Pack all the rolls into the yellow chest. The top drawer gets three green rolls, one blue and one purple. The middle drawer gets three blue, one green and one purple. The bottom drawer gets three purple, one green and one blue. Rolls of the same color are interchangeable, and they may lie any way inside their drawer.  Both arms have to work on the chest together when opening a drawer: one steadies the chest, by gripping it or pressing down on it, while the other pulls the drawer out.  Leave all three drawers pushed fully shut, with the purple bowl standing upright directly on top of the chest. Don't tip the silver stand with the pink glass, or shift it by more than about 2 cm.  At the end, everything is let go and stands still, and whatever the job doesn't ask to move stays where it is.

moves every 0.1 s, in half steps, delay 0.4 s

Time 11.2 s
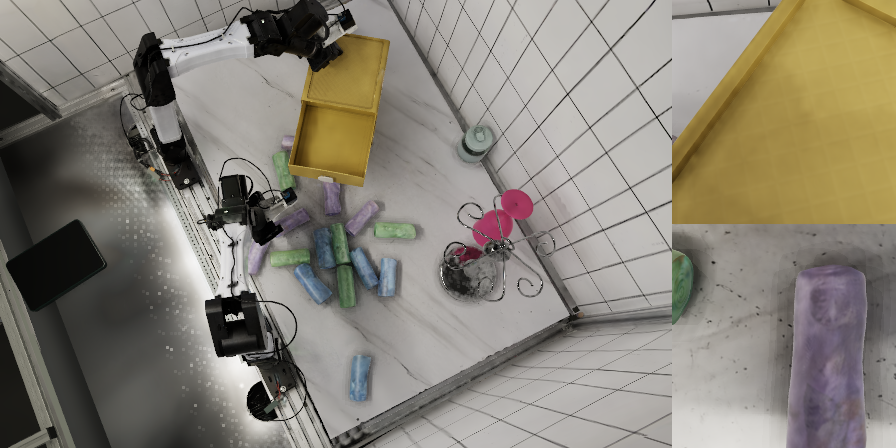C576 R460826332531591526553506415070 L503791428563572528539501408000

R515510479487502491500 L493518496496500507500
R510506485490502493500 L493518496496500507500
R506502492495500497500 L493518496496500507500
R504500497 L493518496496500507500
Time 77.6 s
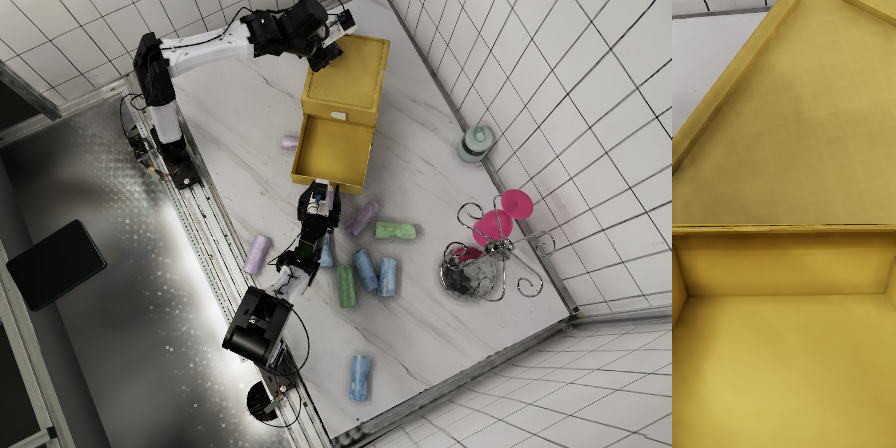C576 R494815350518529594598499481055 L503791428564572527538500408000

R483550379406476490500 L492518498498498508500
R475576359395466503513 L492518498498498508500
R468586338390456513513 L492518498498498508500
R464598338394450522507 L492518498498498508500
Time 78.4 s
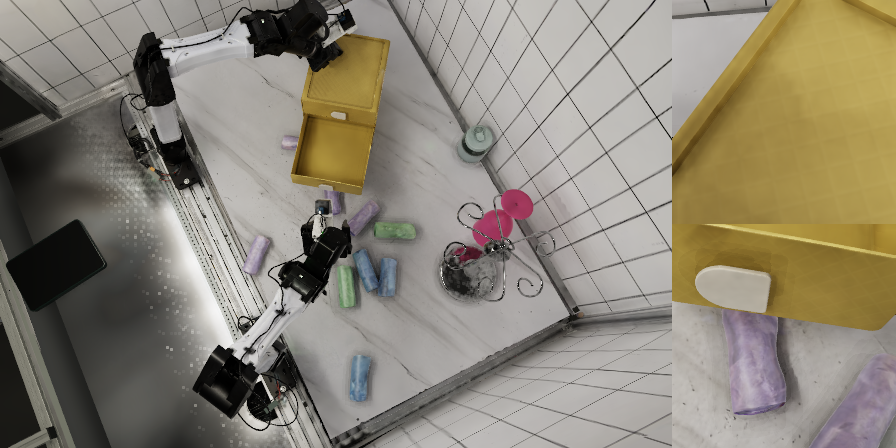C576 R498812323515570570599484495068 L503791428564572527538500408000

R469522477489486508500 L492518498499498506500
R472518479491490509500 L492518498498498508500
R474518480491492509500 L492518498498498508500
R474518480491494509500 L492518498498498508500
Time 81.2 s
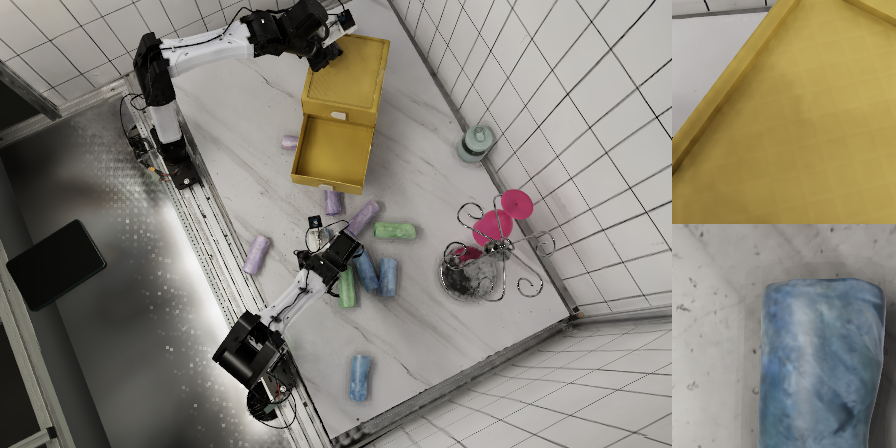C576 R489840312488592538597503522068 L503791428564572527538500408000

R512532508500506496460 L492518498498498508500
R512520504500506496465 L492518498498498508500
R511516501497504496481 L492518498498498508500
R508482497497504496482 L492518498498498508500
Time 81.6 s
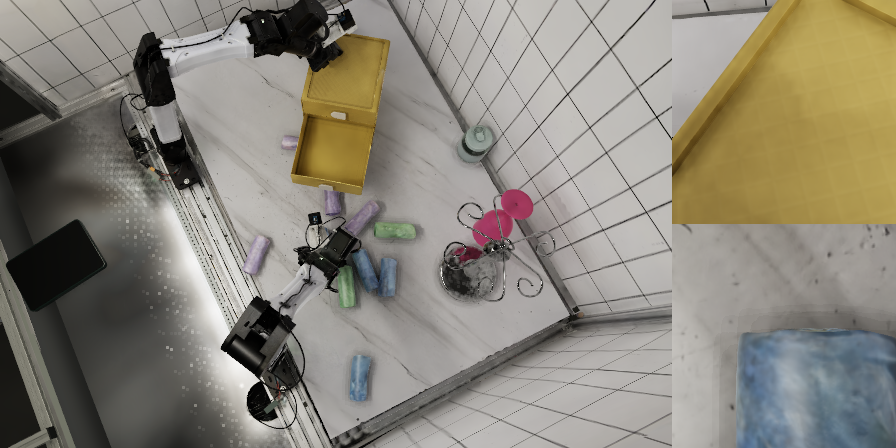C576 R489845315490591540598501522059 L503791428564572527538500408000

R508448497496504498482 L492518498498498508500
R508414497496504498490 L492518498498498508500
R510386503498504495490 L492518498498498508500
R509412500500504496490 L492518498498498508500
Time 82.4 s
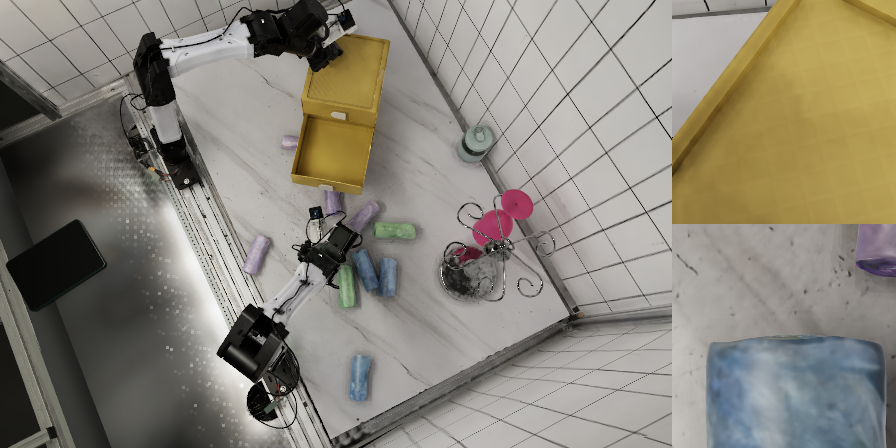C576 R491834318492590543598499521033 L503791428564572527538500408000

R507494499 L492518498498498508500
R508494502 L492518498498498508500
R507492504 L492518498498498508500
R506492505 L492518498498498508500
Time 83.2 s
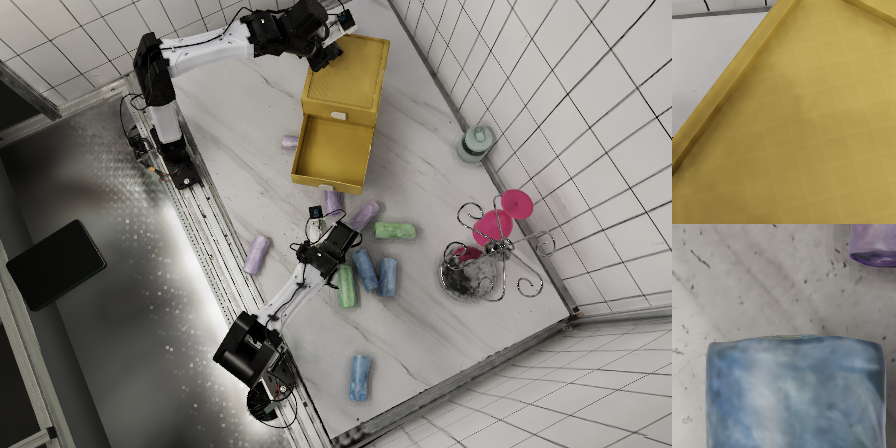C576 R490832316492592539598501520033 L503791428564572527538500408000

L492518498498498508500
R497458532513478488490 L492518498498498508500
R494416564526458480490 L492518498498498508500
R496384595538440470490 L492518498499498506500
R495374606541430467490 L492518498498498508500
R493388611542422465490 L492518498498498508500
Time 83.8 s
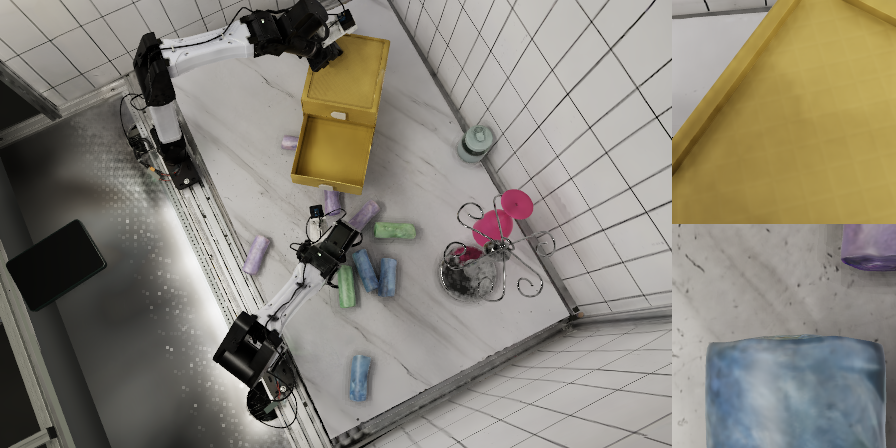C576 R491831316492591540598500520033 L503791428564572527538500408000

R495408616542416465490 L492518498498498508500
R499440625544412457490 L492518498498498508500
R506456633549410449490 L492518498498498508500
R513468646553412444490 L492518498498498508500
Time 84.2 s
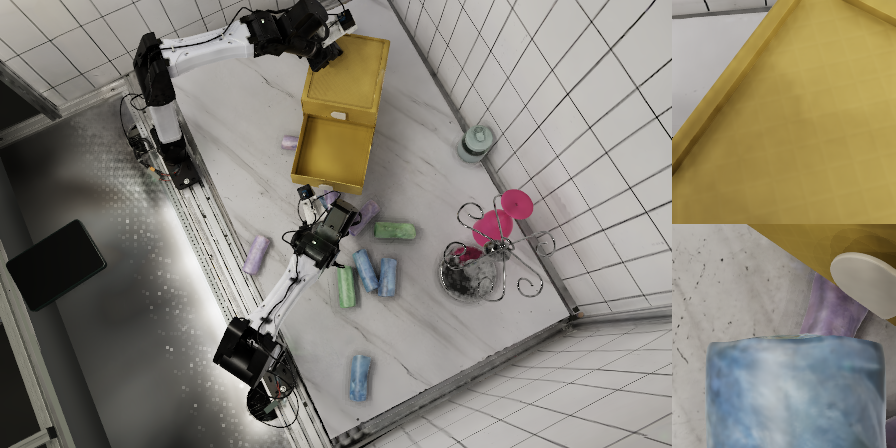C576 R492811331495583555588478542033 L503791428564572527538500408000

R521472657559414442490 L492518498498498508500
R525492652555424449490 L492518498498498508500
R523514644548434455490 L492518498498498508500
R515548616534454468490 L492518498498498508500
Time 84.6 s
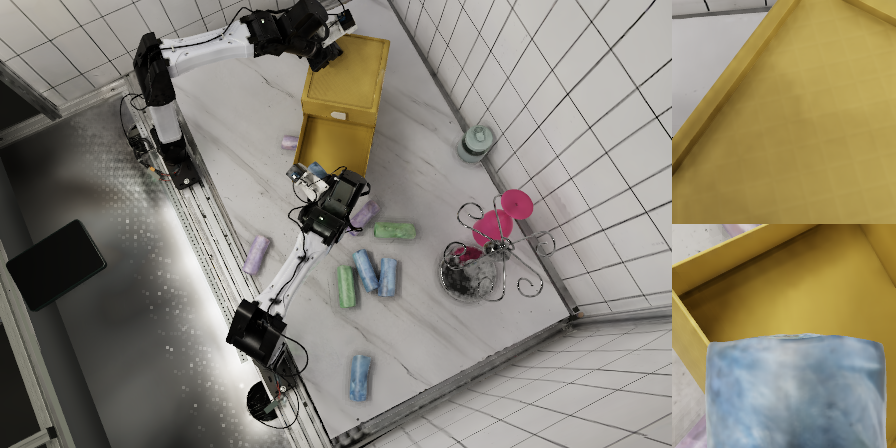C576 R494800351487573568559451564033 L503791428564572527538500408000

R507574591523470481490 L492518498498498508500
R503592573513482491490 L492518498498498508500
R507596573512488495490 L492518498498498508500
R508576563511492497490 L492518498498498508500
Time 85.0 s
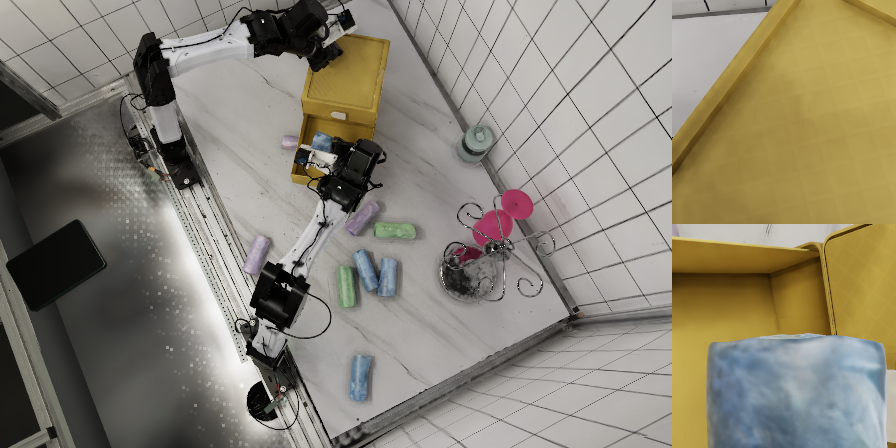C576 R499801374478561576522427564033 L503791428564572527538500408000

R507556548511494497490 L492518498498498508500
R504526531511494497490 L492518498498498508500
R504504522511496497490 L492518498498498508500
R503500515508496497490 L492518498498498508500
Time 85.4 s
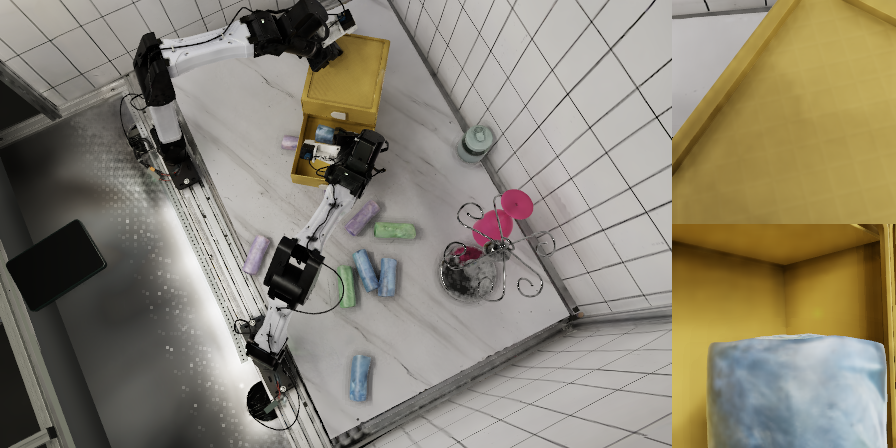C576 R500818386474559577513424563033 L503791428564572527538500408000

R499506511505496498490 L492518498498498508500
R498512508 L492518498498498508500
R498512508 L492518498498498508500
R497514505 L492518498498498508500
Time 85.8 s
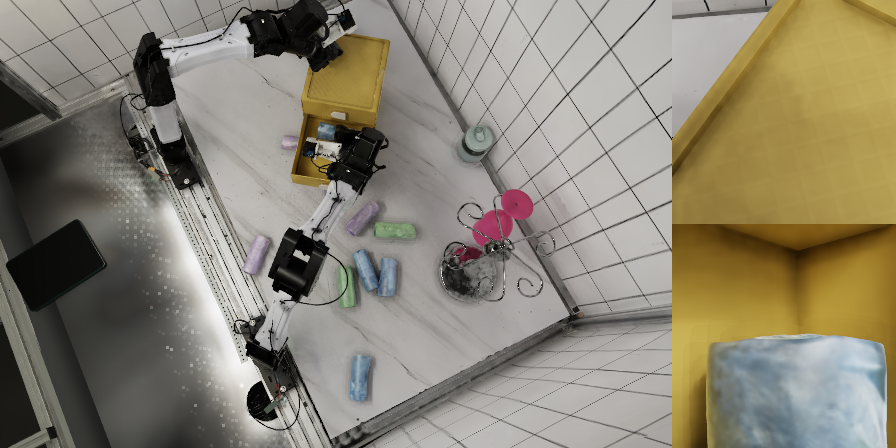C576 R501819389475557578512422561033 L503791428564572527538500408000

R498514504 L492518498498498508500
R497506501 L492518498498498508500
L492518498498498508500
L492518498498498508500
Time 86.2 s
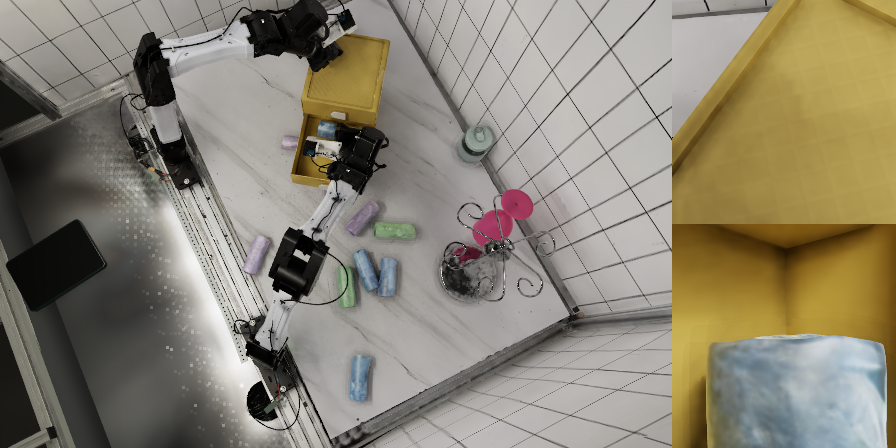C576 R501819389475556579511421560033 L503791428564572527538500408000

L492518498498498508500
L492518498498498508500
L492518498498498508500
R501500498499500502515 L492518498499498506500
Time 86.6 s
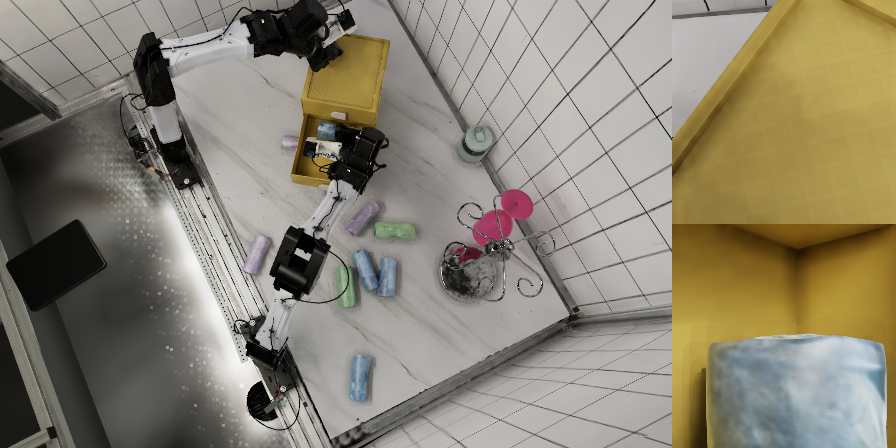C576 R501821390474556579511421560033 L503791428564572527538500408000

R500500500499500502515 L492518498498498508500
R500500500499500502512 L492518498498498508500
R501504498 L492518498498498508500
R501504498 L492518498498498508500
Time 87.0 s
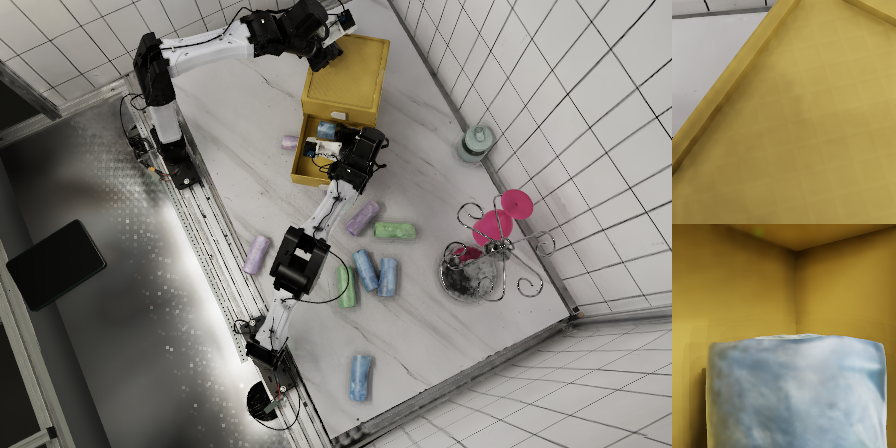C576 R501821390474556579510421560034 L503791428564572527538500408000

R501504498 L492518498499498506500
R497460471 L492518498498498508500
R492416446 L492518498498498508500
R485372423 L492518498498498508500
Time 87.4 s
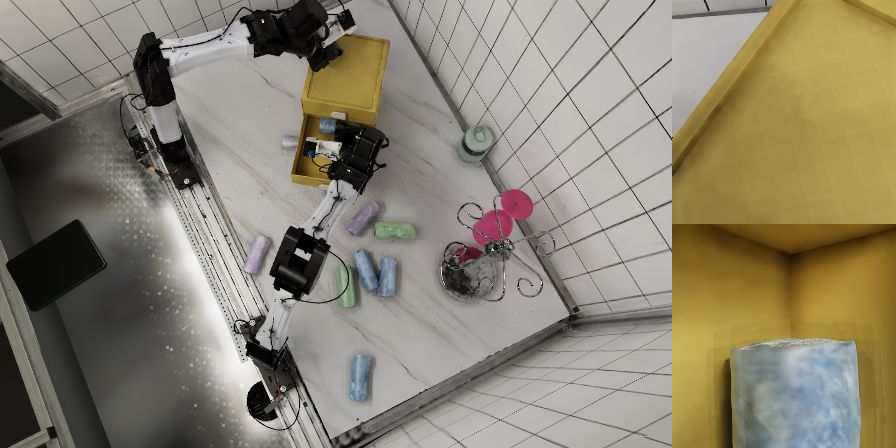C576 R501820390473555579510420559046 L503791428564572527538500408000

R481334409 L492518498498498508500
R492360384494516504500 L492518498498498508500
R501416357479532514500 L492518498498498508500
R509488338459556528500 L492518498498498508500
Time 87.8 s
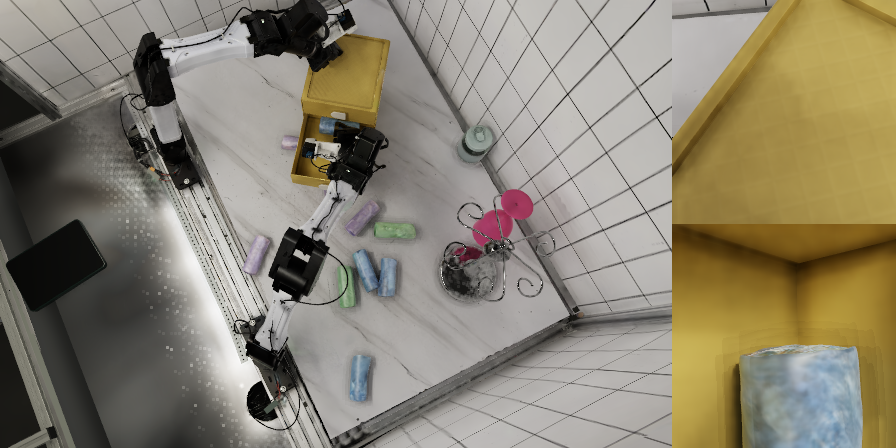C576 R499818387472557577511422562046 L503791428564572527538500408000

R519528335445574537500 L492518498498498508500
R524546335445580537516 L492518498498498508500
R527548329448580536516 L492518498498498508500
R527550325455576531508 L492518498498498508500
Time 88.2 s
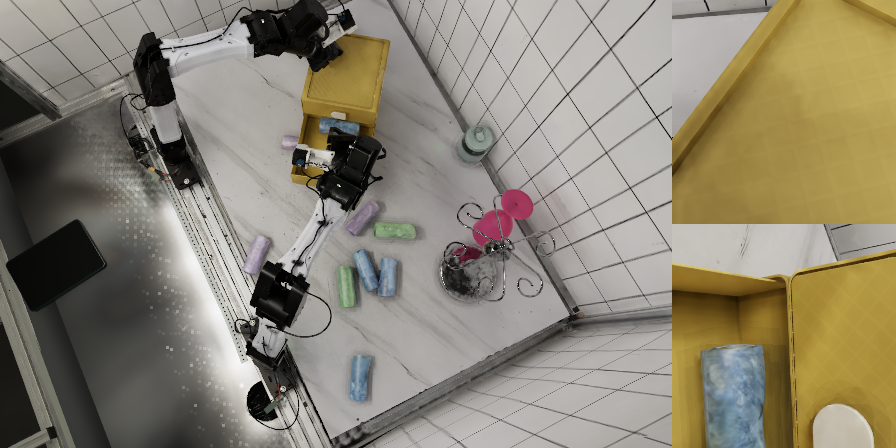C576 R497795371476557579517423561046 L503791428564572527538500408000

R527548325459572528500 L492518498498498508500
R521550327461568527500 L492518498498498508500
R519550328461566527500 L492518498498498508500
R512554327459568528500 L492518498498498508500
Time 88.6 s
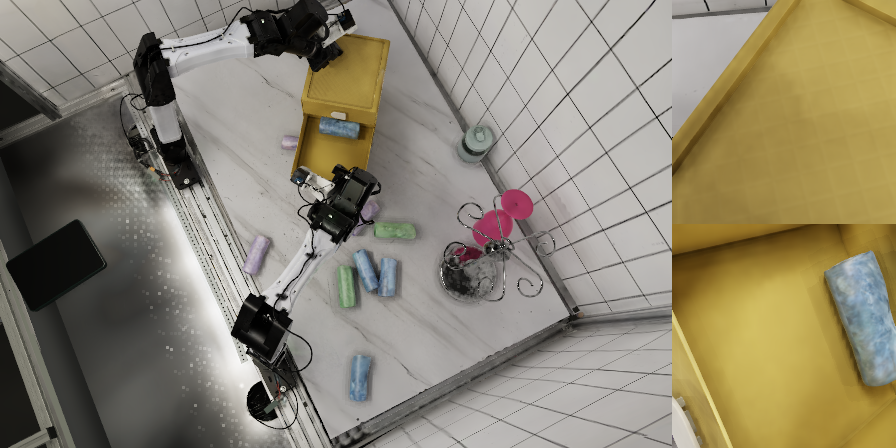C576 R499800347489572568551445566062 L503791428564572527538500408000

R508556327456568529500 L492518498498498508500
R504558325455570531500 L492518498498498508500
R501558323454570533500 L492518498498498508500
R500570338457566532500 L492518498498498508500
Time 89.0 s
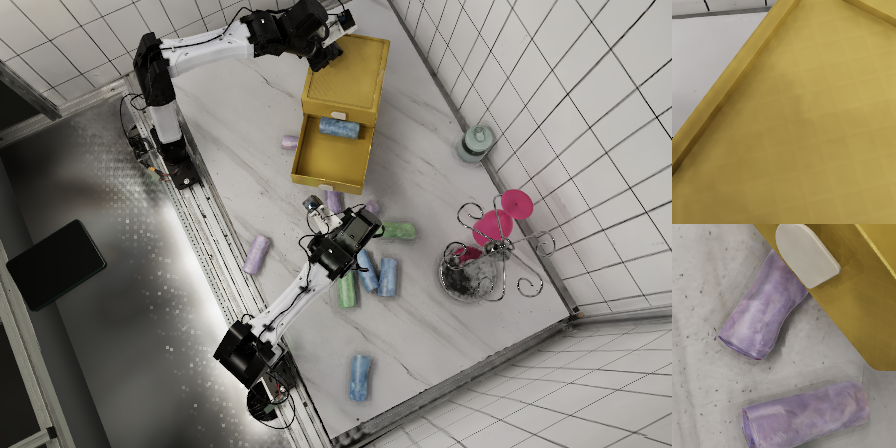C576 R503807322499583556577465553062 L503791428564572527538500408000

R499580358459558531500 L492518498498498508500
R493572409469538520500 L492518498498498508500
R493556452480520512500 L492518498498498508500
R493536478488510505500 L492518498498498508500
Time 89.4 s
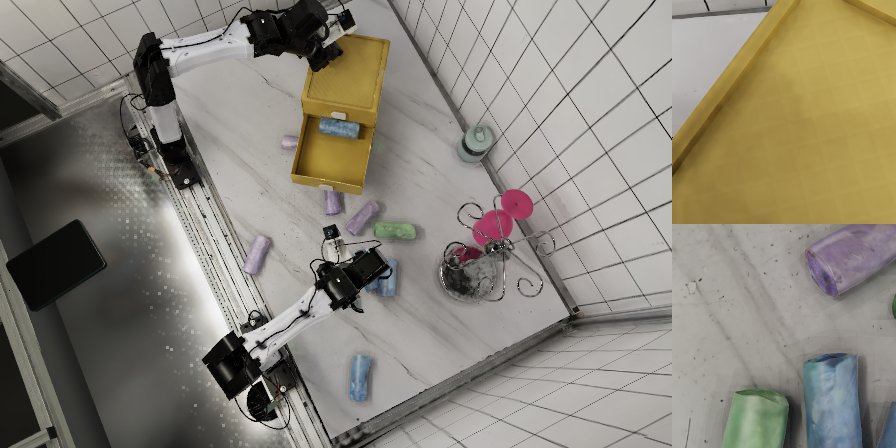C576 R506815298502592539595486527062 L503791428564572527538500408000

R497522485492506503500 L492518498499498506500
R494514486493504501500 L492518498498498508500
R492514485493504501500 L492518498498498508500
R492512485493504501500 L492518498498498508500
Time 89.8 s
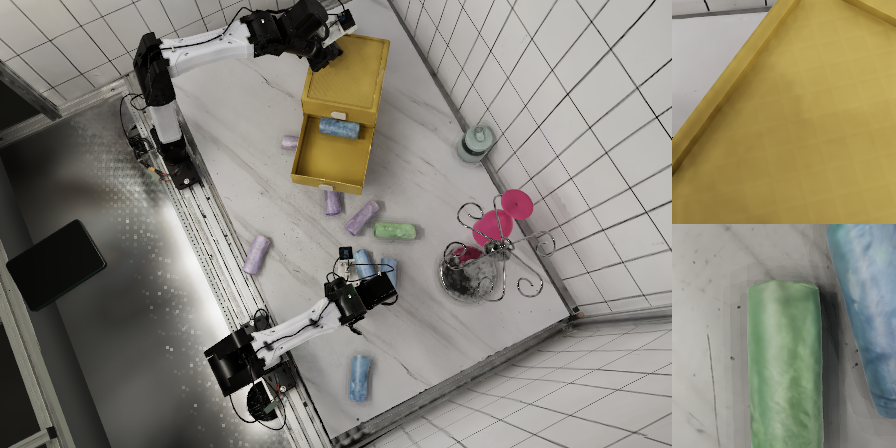C576 R507823286499596528600499509062 L503791428564572527538500408000

R490512484492502503500 L492518498498498508500
R491510487493502501500 L492518498498498508500
R494504490 L492518498498498508500
R495502493 L492518498498498508500
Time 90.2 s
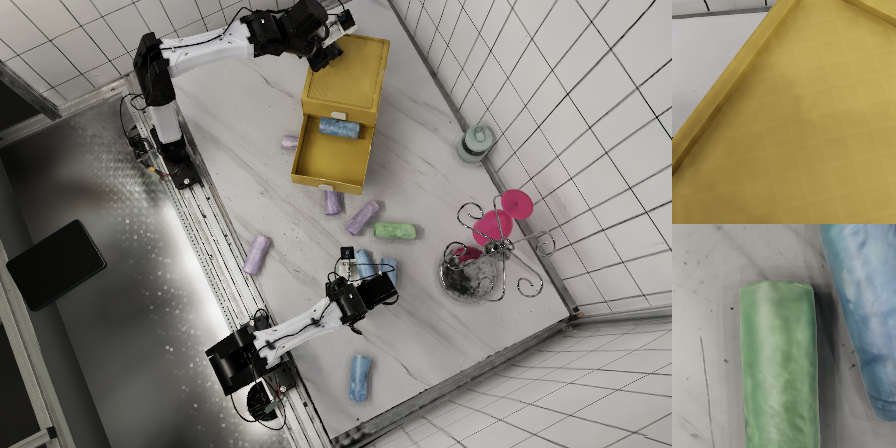C576 R508824286499596528600499507062 L503791428564572527538500408000

R496498498 L492518498498498508500
R496496500 L492518498498498508500
R497496501 L492518498498498508500
R497496501 L492518498498498508500
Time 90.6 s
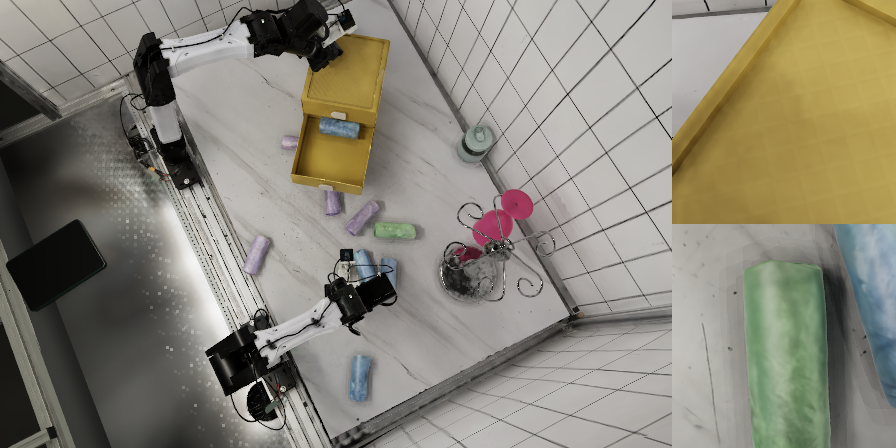C576 R507826284499597524600500506062 L503791428564572527538500408000

L492518498498498508500
L492518498498498508500
L492518498498498508500
L492518498498498508500
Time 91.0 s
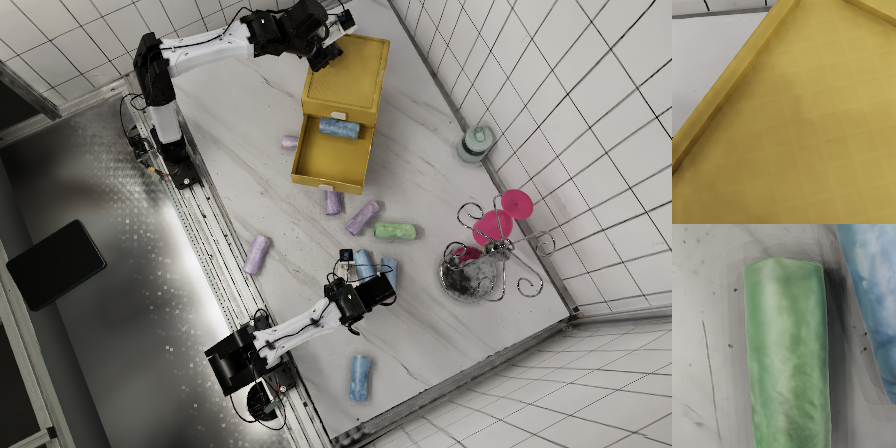C576 R507826284499597524600499506062 L503791428564572527538500408000

R500528509 L492518498498498508500
R498556517502496501500 L492518498498498508500
R499576524 L492518498498498508500
R508586529 L492518498498498508500
R514588534 L492518498498498508500
R519564528505502494500 L492518498498498508500
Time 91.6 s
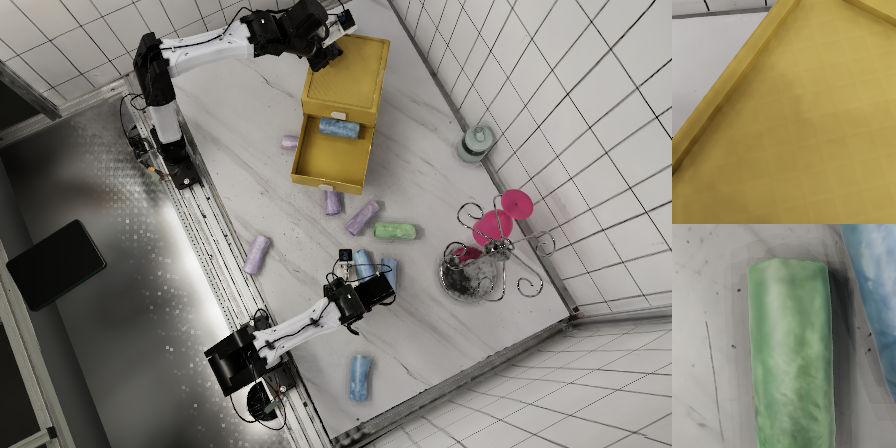C576 R506827284499597524600500507062 L503791428564572527538500408000

R521546524505502494500 L492518498498498508500
R521536520505502494500 L492518498498498508500
R515532514 L492518498498498508500
R509528509 L492518498498498508500
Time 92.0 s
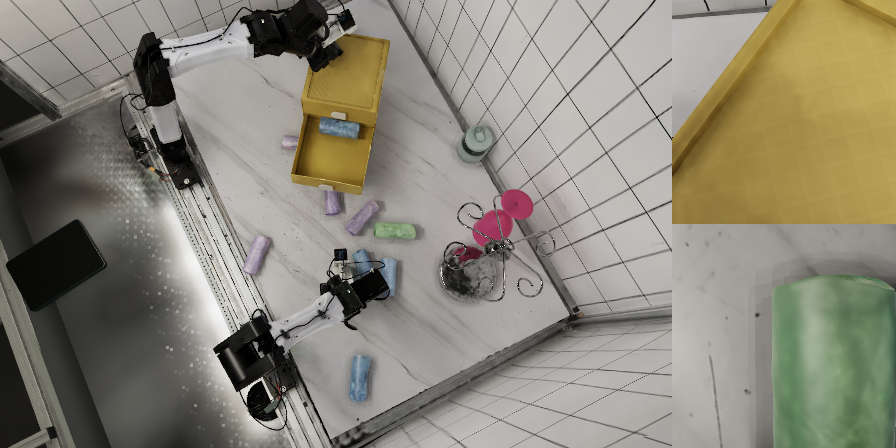C576 R503840287495597523600503509062 L503791428564572527538500408000

R507516508501500498460 L492518498498498508500
R506512505501500498460 L492518498498498508500
R503512504500500500471 L492518498498498508500
R504512502499500502483 L492518498498498508500
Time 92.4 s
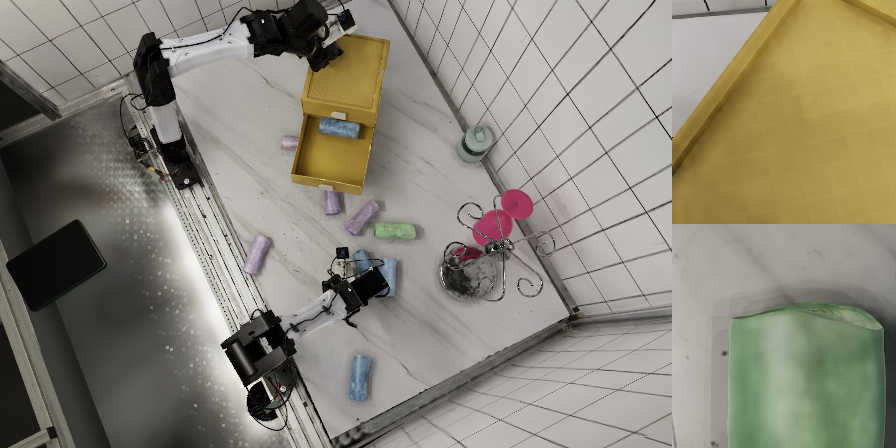C576 R505845289498597524600500508062 L503791428564572527538500408000

R504512502499500502484 L492518498498498508500
R502512501499500502484 L492518498498498508500
R502480501 L492518498499498506500
R502448501 L492518498498498508500
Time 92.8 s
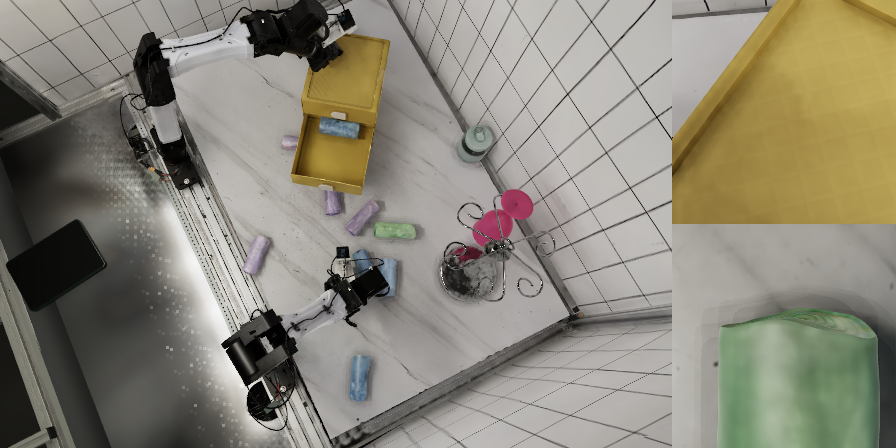C576 R506845289499597525600499508032 L503791428564572527538500408000

R504416502 L492518498498498508500
R505392503 L492518498498498508500
R500416500 L492518498498498508500
R492452494 L492518498498498508500
R487484491497500505490 L492518498498498508500
R492490494 L492518498498498508500
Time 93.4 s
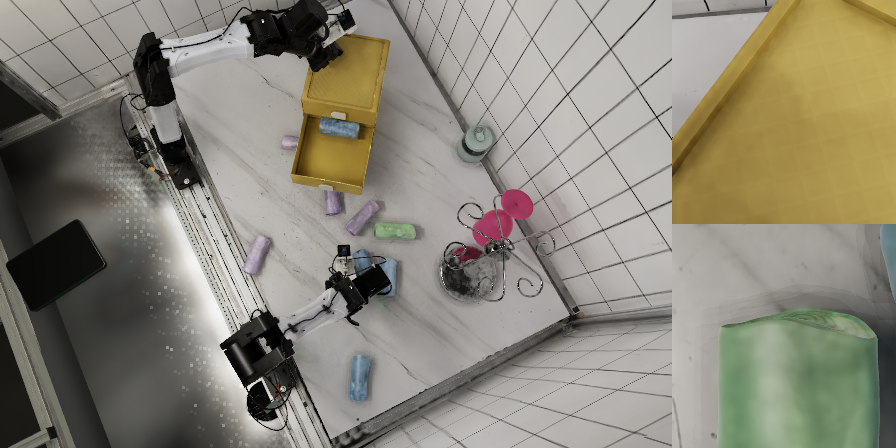C576 R506839290498597525600500508031 L503791428564572527538500408000

R498488499 L492518498498498508500
R500488500 L492518498498498508500
R502488501 L492518498498498508500
R505488503 L492518498498498508500
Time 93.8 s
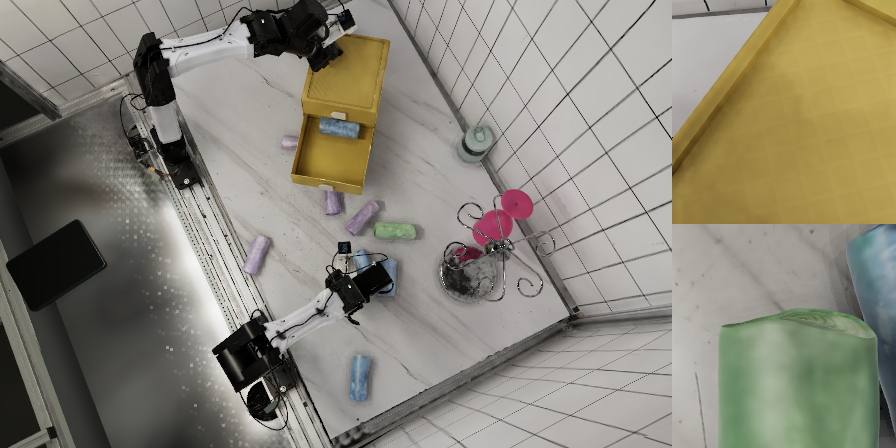C576 R506832290498597525600500508031 L503791428564572527538500408000

R507490504 L492518498498498508500
R505492503 L492518498498498508500
R503496504 L492518498498498508500
L492518498498498508500
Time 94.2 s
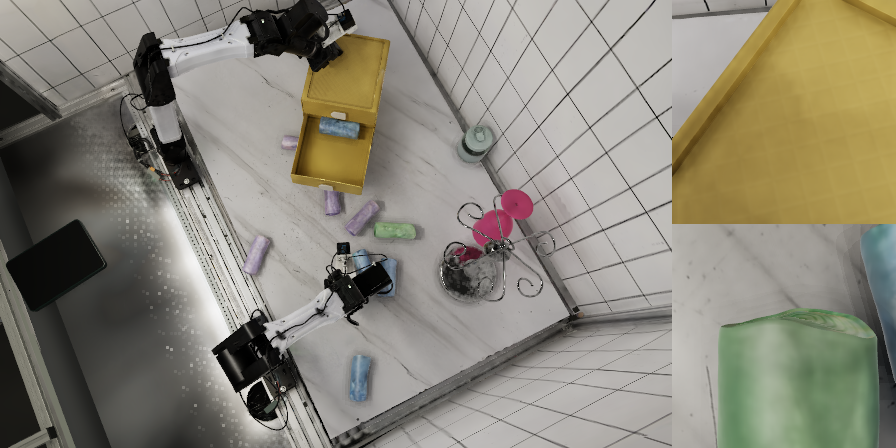C576 R505832289497597524600501508031 L503791428564572527538500408000

L492518498498498508500
L492518498498498508500
L492518498498498508500
R493468539497504492490 L492518498498498508500
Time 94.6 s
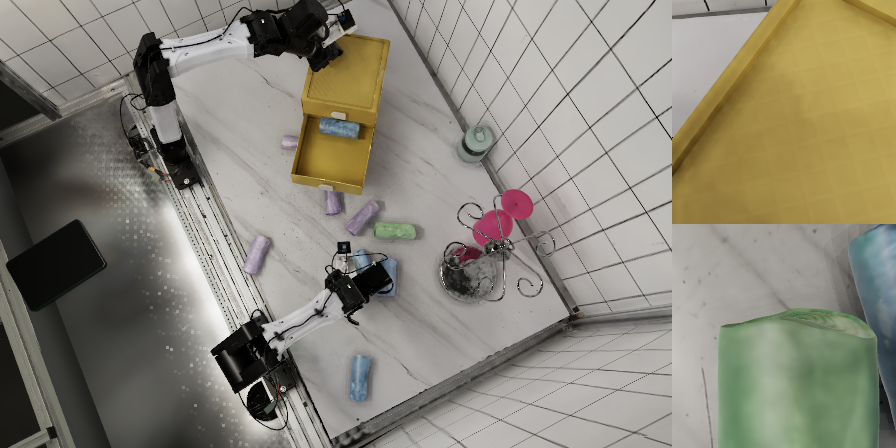C576 R506831289498597525600500508031 L503791428564572527538500408000

R485436578496508487490 L492518498498498508500
R481412612495512479490 L492518498498498508500
R485410613493522478490 L492518498498498508500
R490426607488530480490 L492518498498498508500
R495444606482532482490 L492518498498498508500
R503458609486534479490 L492518498498498508500
R509462615494534477490 L492518498498498508500
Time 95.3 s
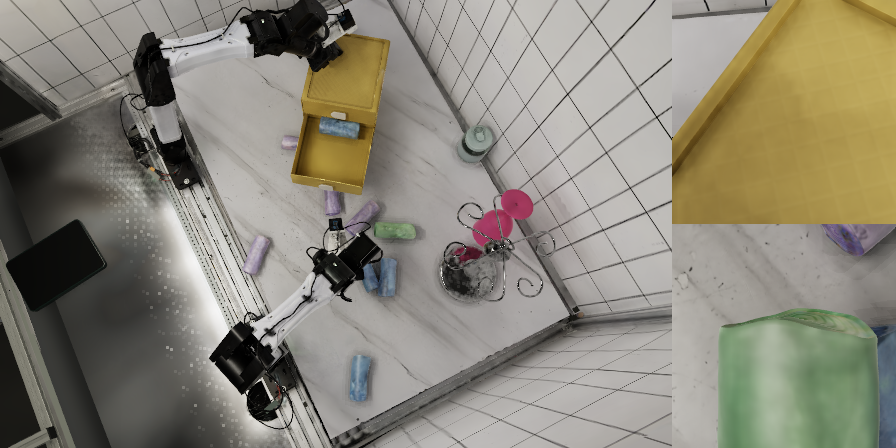C576 R503819305506596527599491512031 L503791428564572527538500408000

R516468618502534474490 L492518498498498508500
R522474628506534474490 L492518498498498508500
R527482635511532474490 L492518498498498508500
R529490641512530472490 L492518498498498508500
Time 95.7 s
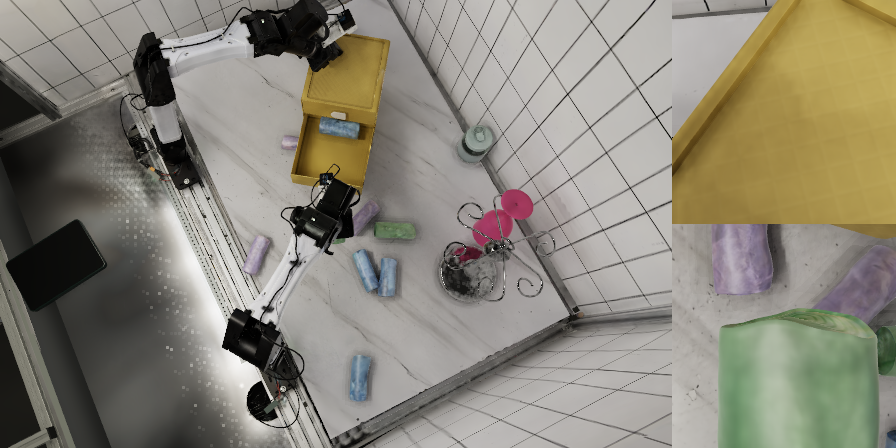C576 R500806326517595525598481505031 L503791428564572527538500408000

R533502638512530472490 L492518498498498508500
R534510636509528473490 L492518498498498508500
R540554584497522480490 L492518498498498508500
R544596529483516489490 L492518498498498508500
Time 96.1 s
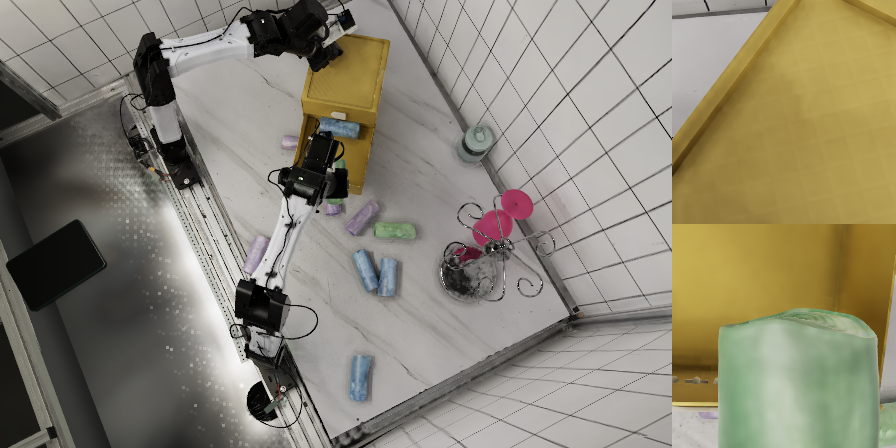C576 R501799349530591529595471493031 L503791428564572527538500408000

R545628483471512496490 L492518498498498508500
R548634482471510496490 L492518498498498508500
R548616489479508496490 L492518498498498508500
R544598493488506494490 L492518498498498508500
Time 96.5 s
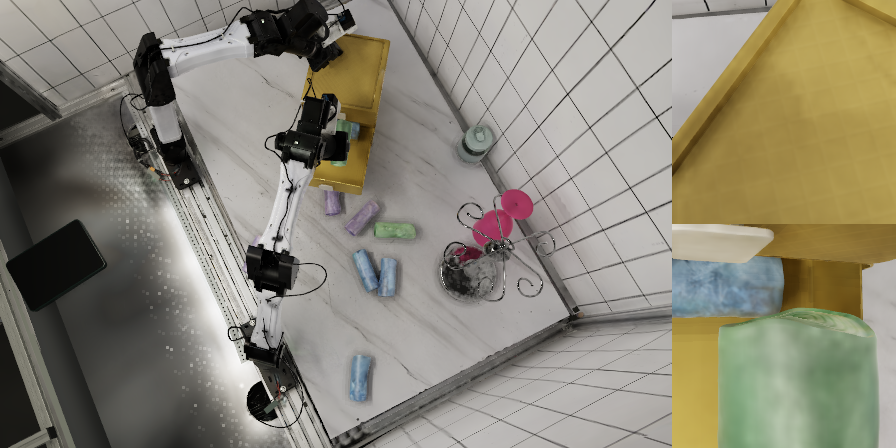C576 R504800370541586531591463483031 L503791428564572527538500408000

R530562499493502492490 L492518498498498508500
R523536507498502490490 L492518498498498508500
R520520510500502491490 L492518498498498508500
R519520507500502491490 L492518498498498508500
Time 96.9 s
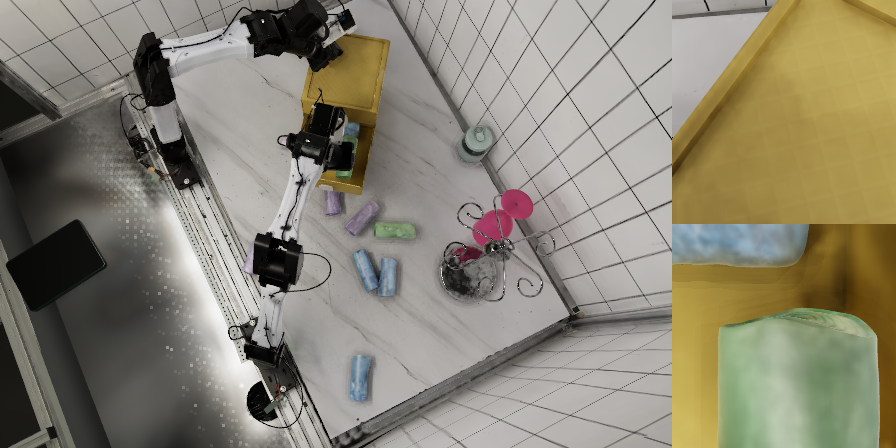C576 R507816366540590518592463485031 L503791428564572527538500408000

R516522504497502492490 L492518498498498508500
R517522502497502492490 L492518498498498508500
R513522500496502494490 L492518498498498508500
R510520498496502495490 L492518498498498508500
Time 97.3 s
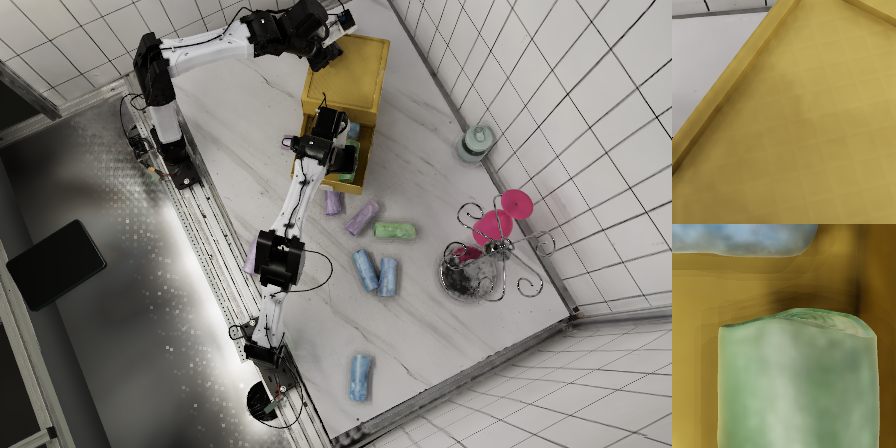C576 R509819366540590518591463485031 L503791428564572527538500408000

R507516499 L492518498498498508500
R505514498 L492518498499498506500
R503514499 L492518498498498508500
R503514499 L492518498498498508500
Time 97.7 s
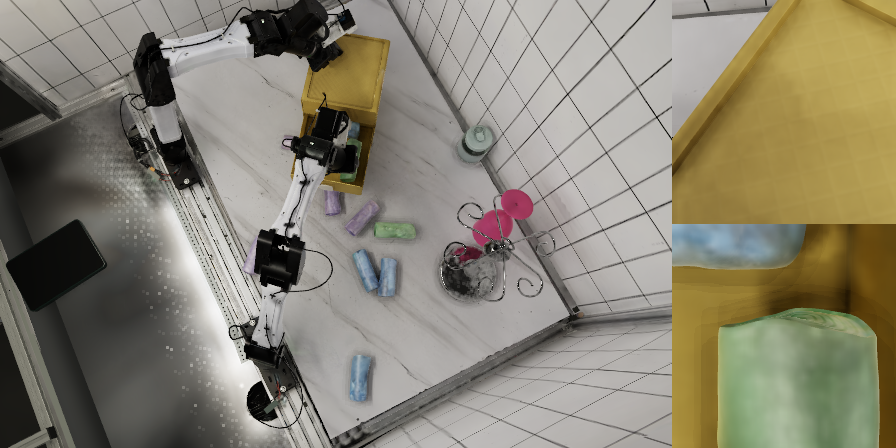C576 R510820366543589518590460484031 L503791428564572527538500408000

R502514501 L492518498498498508500
R502512501 L492518498498498508500
R502512501 L492518498498498508500
R502512501 L492518498498498508500
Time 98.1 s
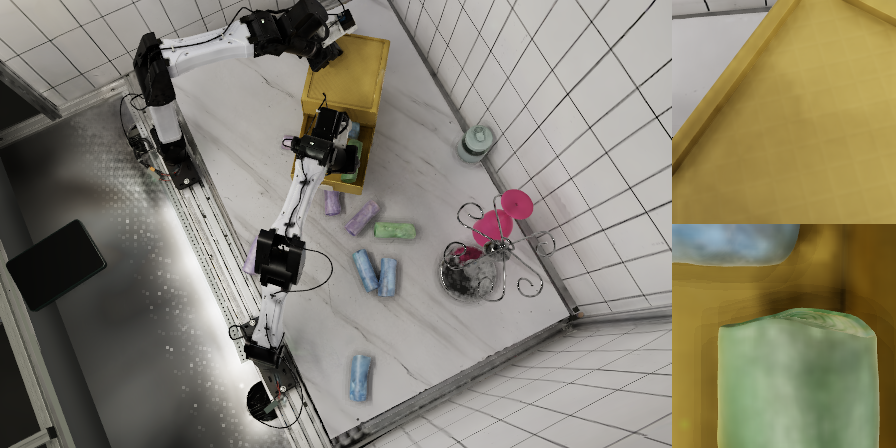C576 R511820366544588517590459485031 L503791428564572527538501408000

R501510503 L492518498498498508500
R501510503 L492518498498498508500
R499508502 L492518498498498508500
R499508502 L492518498498498508500
R499508502 L492518498498498508500
R499508502 L492518498498498508500
R501508503 L492518498498498508500
R501508503 L492518498498498508500
R499508502 L492518498498498508500
R499508502 L492518498498498508500
R501508503499500502517 L492518498498498508500
R501508503499500502517 L492518498498498508500
R499508502499500502513 L492518498498498508500
R498508504 L493518496498498508500
R497500505 L493518496498500508500
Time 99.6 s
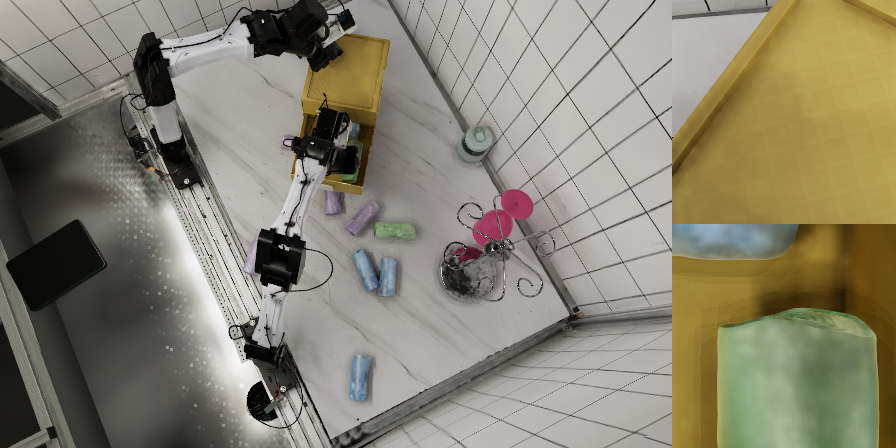C576 R511820366544588516590459485032 L503791428564572527538501408000

R495490509 L493518496496500507500
R483434511513498500500 L493518496496500507500
R471380517521498498500 L493518496496500507500
R462328521529498497500 L493518496496500507500
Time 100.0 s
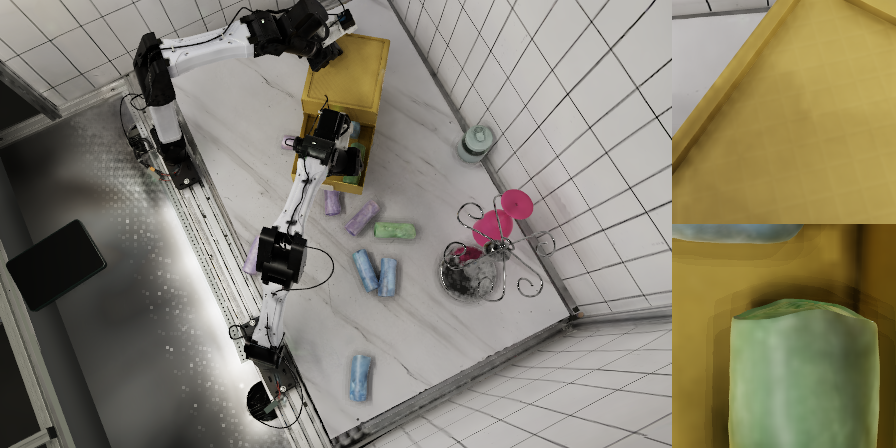C576 R511823365544589514590458485046 L503791428564572527539501408000

R453292521534500495500 L493518496496500507500
R421344471527500505500 L493518496496500507500
R394428412511502517500 L493518496496500507500
R378514361494504529500 L493518496496500507500
R377514367507506530500 L493518496496500507500
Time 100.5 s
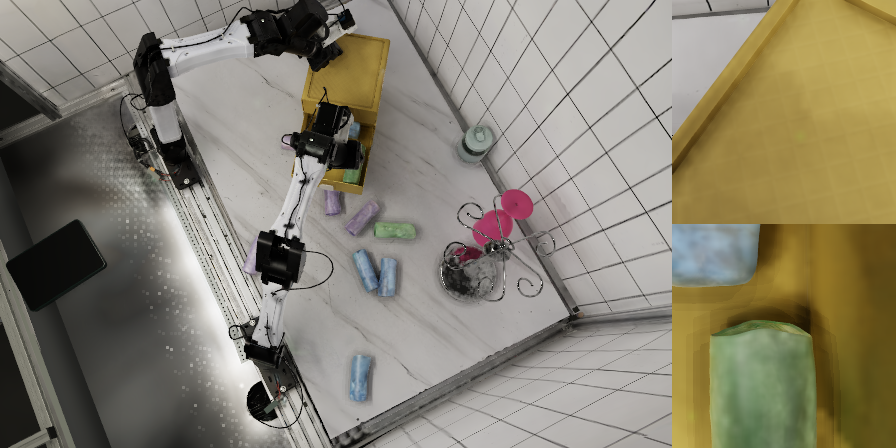C576 R511809369546586522589458481046 L503791428564572527539501408000

R379498384521506529523 L493518496496500507500
R378492391526508529523 L493518496496500507500
R379498393523508530513 L493518496496500507500
R381508390519510530500 L493518496496500507500
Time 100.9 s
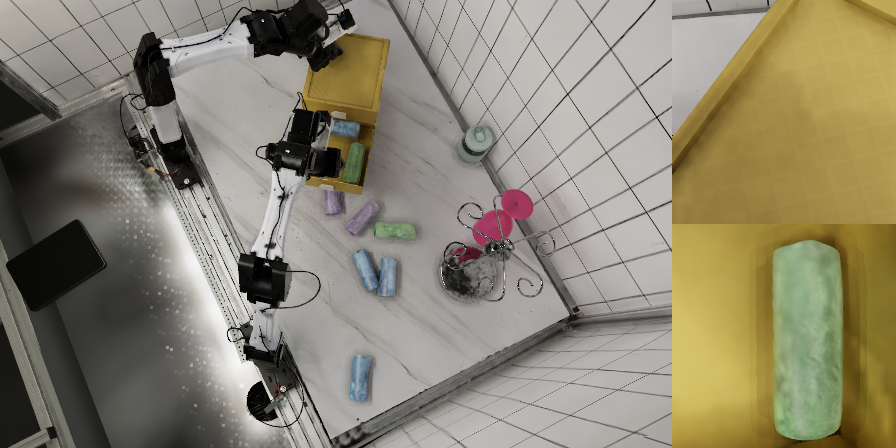C576 R497803356540589522591464481046 L503791428564572527539501408000

R379518384511512531500 L493518496496500507500
R382522379507514530500 L493518496496500507500
R383524377503514529500 L493518496496500507500
R383528373501516530500 L493518496496500507500
